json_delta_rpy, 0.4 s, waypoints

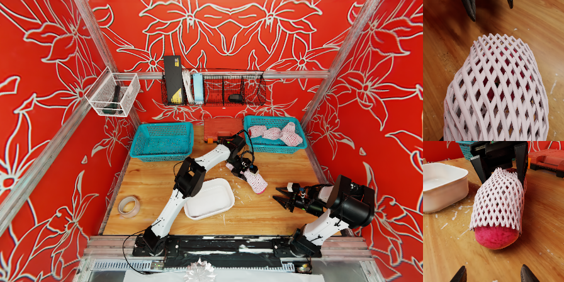R 223 -258 58, 48 85 -21, 86 -50 -6, 46. L 318 -134 62, -33 -65 -69, -76 61 -21, 59. Camera -126 57 875, 64 1 -77, 1 -100 -1

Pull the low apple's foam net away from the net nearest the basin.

{"right": {"position": {"x": 0.1, "y": 0.0, "z": 0.3}, "rotation": {"roll": 0.1, "pitch": 0.0, "yaw": 0.0}, "grip": 0.46}, "left": {"position": {"x": -9.8, "y": -11.7, "z": 10.5}, "rotation": {"roll": 0.0, "pitch": 0.0, "yaw": -0.5}, "grip": 0.54}}
